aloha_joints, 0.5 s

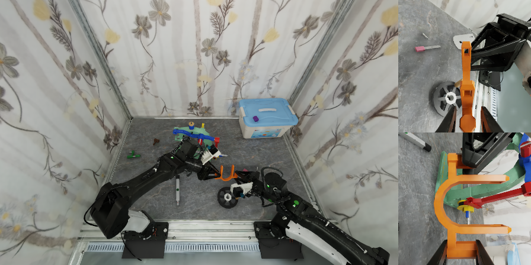R joints 43 31 24 -15 -2 -65, 190 -118 192, 65 65 -38, 55 -6 83, 30. L joints -40 80 58 -21 49 -2, 192 -21 213, -12 -88 -46, -83 -17 53, 29. Camera -126 60 897, 63 0 -78, 0 -100 0
[-0.699, 1.403, 1.011, -0.361, 0.854, -0.035, 0.30, 0.757, 0.541, 0.413, -0.268, -0.036, -1.135, 0.31]

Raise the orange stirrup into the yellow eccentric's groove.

[-0.698, 1.403, 1.012, -0.363, 0.851, -0.034, 0.00, 0.757, 0.540, 0.413, -0.268, -0.038, -1.135, 0.17]
